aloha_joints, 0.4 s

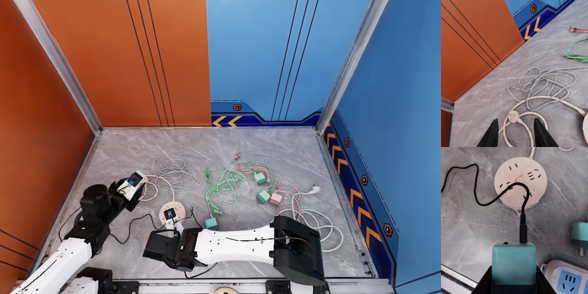R joints 81 102 72 -40 24 52, 133 76 98, 46 25 -85, 42 -91 -3, 39. L joints -7 51 20 12 11 34, 315 229 177, 90 -31 -32, -43 -77 -48, 39. Camera -124 -61 875, 65 0 -76, 0 -100 0
[-0.122, 0.895, 0.356, 0.202, 0.196, 0.593, 0.41, 1.411, 1.785, 1.252, -0.691, 0.421, 0.908, 0.42]

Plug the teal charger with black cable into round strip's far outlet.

[-0.221, 0.737, 0.388, -0.031, 0.306, 0.932, 0.40, 1.192, 1.515, 0.933, -0.269, 0.089, 0.399, 0.30]
